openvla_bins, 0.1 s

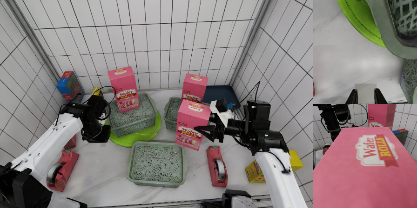R 161 66 602, -89 -13 44, 41 -67 62, 61. L -237 162 724, 4 56 82, 100 -2 -4, 22. Camera 818, -2 -66 -75

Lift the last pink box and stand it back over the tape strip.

131 128 129 128 129 130 139 135 129 127 128 130 130 45
